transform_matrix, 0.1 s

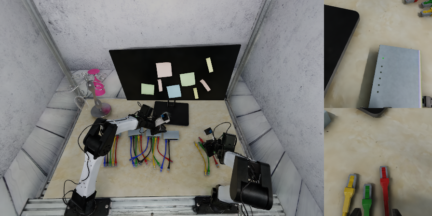R 309 -308 50, 69 30 -66, 44 -90 5, 27. L 412 -65 54, 10 -77 -63, -99 -14 2, 14. Camera -146 -47 877, 67 -1 -74, -1 -100 -1
right matrix: 0.576 0.441 0.688 0.309 0.323 -0.896 0.304 -0.308 0.751 0.047 -0.658 0.050; gripper: 0.027
left matrix: 0.102 -0.990 0.101 0.412 -0.620 -0.143 -0.771 -0.065 0.778 0.016 -0.628 0.054; gripper: 0.014

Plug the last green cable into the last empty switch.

right matrix: 0.600 0.466 0.650 0.295 0.311 -0.885 0.348 -0.298 0.737 -0.006 -0.676 0.041; gripper: 0.028
left matrix: 0.101 -0.990 0.102 0.412 -0.620 -0.142 -0.772 -0.065 0.778 0.015 -0.628 0.056
